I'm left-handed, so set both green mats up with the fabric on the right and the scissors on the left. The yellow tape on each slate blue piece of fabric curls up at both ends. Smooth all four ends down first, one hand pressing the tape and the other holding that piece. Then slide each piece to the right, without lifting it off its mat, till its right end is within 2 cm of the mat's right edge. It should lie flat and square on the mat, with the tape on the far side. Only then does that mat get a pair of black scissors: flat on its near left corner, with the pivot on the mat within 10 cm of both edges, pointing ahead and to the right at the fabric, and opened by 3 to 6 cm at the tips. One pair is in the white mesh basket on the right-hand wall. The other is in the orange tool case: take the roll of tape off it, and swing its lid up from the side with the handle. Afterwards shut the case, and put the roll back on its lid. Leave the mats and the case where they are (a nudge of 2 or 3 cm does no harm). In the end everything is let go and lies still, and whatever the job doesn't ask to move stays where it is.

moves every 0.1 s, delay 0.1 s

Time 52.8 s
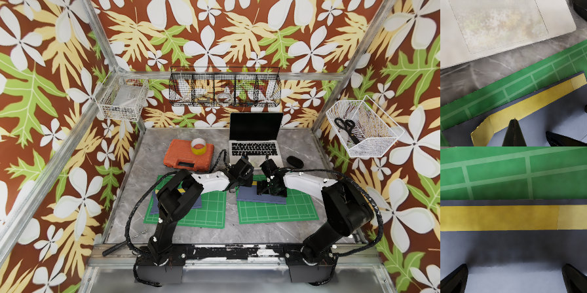C551 R564716349503598519600498492094 L540709364551576541585462465000

R502514489495499499500 L481515505500497501500
R502514489495499499500 L478515506501497500500
R503514489495499499500 L480512506
R502514489495499499500 L486508505
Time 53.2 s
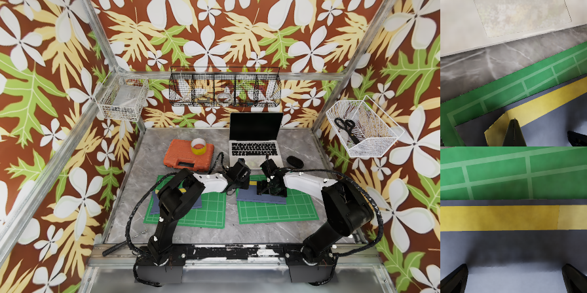C551 R564716349503598519600499492094 L535715364548578541587463468000

R503514489495499499500 L491507503
R503514489495499498500 L491512502
R503514488495499498500 L491511501
R503514488495499498500 L490511501500499503500
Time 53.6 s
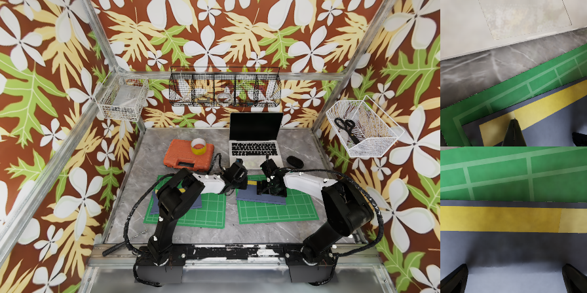C551 R564716350502598519600499492094 L534716365552574542585460466000

R503513488495499498500 L490511500499499504500
R503514488495499498500 L490511500499499504500
R503514488495499498500 L490507500499499504500
R503514488495499498500 L490502500499499504500
R503514488495499498500 L490492499499499504500
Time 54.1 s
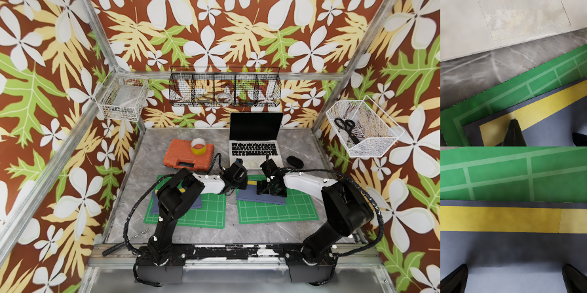C551 R564716350502598519600499492094 L534716365552574543585460466000

R503513488495499498500 L490483499499499504500
R502510492496499499500 L490479499499499504500
R501507495498499499500 L493475500
R499499499500499500500 L498475503
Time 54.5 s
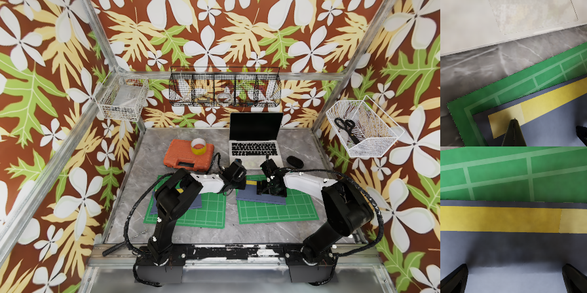C551 R564716350502598519600499492094 L531715364549577540587462467000

R498492503502499500500 L500477505503499499500
R498487503 L501480505503499499500
R498483503 L502482505503499498500
R497483504 L502481506504499498500
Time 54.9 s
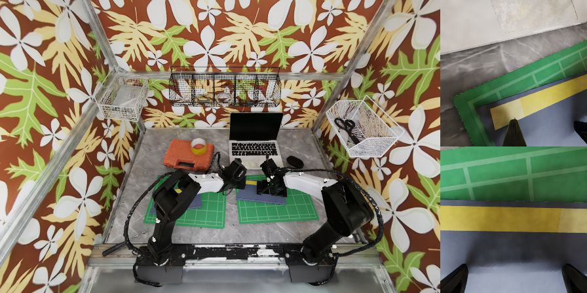C551 R564716350503598519600499492094 L531714363548579539587463468000

R497486503 L503480507504499498500
R497491503 L503482506504499498500
R498493502 L502487505503499498500
R497493503 L500495502
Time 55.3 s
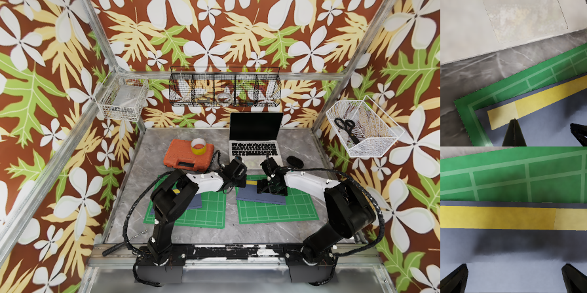C551 R564713350503598520600499492094 L531710365549577541587463467000

R497493503
R497493503 L499503500
R498495503 L499503500
R499497502 L500503500
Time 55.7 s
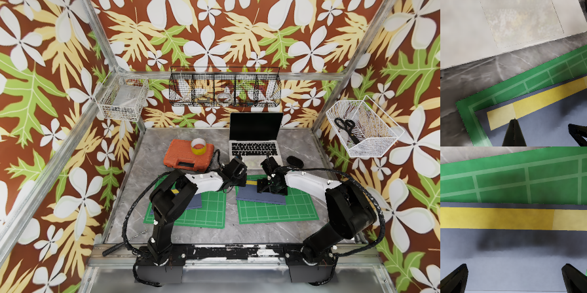C551 R564712350502598521600499492094 L531709365549576543587463467000

L500503499
L500503499
L500503499
L500503499
L500503499
L500502499
L500502499
L500503499
L500503499
L500503499
L499503499
